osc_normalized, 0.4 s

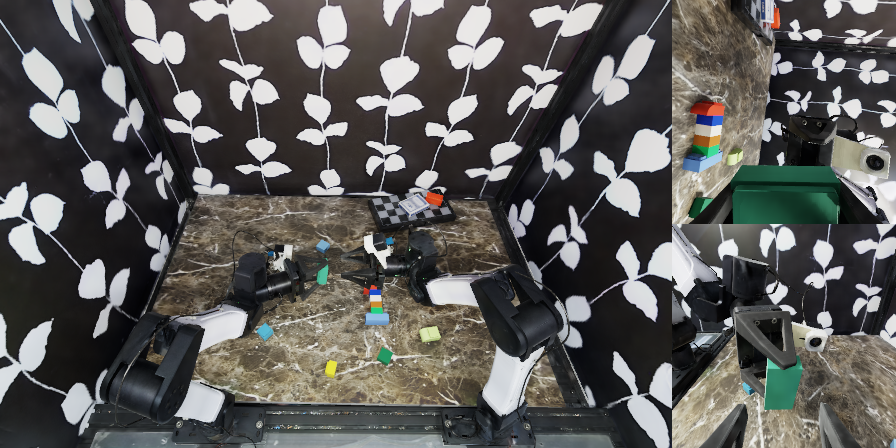R 314 19 205, -1 100 -1, 100 1 -2, 51. L 310 83 183, 43 -89 -17, 13 -12 98, 63. Camera -125 52 898, 64 -1 -77, 0 -100 1

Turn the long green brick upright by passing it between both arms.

[0.177, -0.360, -0.068, -0.008, 0.019, -0.128, -0.29, -0.213, -0.131, -0.393, 0.722, 0.171, -0.017, 0.53]
